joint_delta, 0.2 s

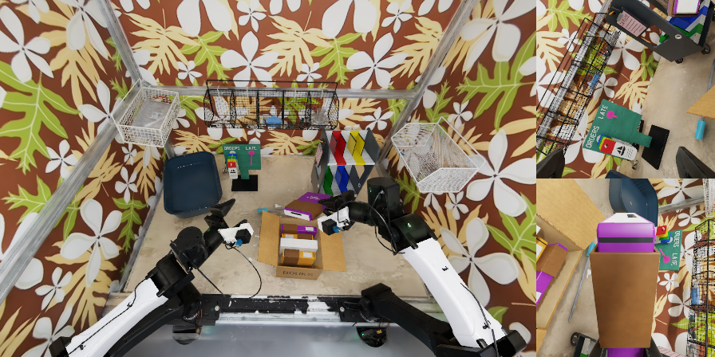R joints 20 54 62 -42 -29 -92, 241 -129 297, 50 70 -51, 52 23 82, 22. L joints -42 28 29 -5 -9 58, 220 139 283, 83 -55 -9, -35 -38 -85, 82. Camera -130 44 880, 63 0 -77, 1 -100 1

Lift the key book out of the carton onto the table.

R431491545376507465478 L500500488515489495501
